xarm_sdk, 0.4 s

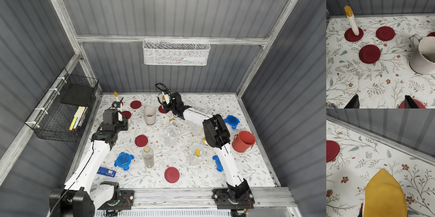R 581 38 86, 74 45 -51, 52 -86 -1, 25. L 353 283 210, 81 -1 -59, -2 -100 0, 51. Camera -125 66 893, 63 -2 -78, -1 -100 1
right.set_servo_cartesian([580.8, 37.8, 86.1, -178.7, -59.6, 30.0])
right.set_gripper_position(221)
left.set_servo_cartesian([353.1, 282.9, 210.0, -179.6, -54.0, -1.4])
left.set_gripper_position(448)

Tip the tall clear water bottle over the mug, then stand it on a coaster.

right.set_servo_cartesian([580.7, 37.3, 72.5, -179.1, -58.8, 29.9])
right.set_gripper_position(413)
left.set_servo_cartesian([353.2, 282.9, 209.9, -179.6, -54.0, -1.4])
left.set_gripper_position(453)
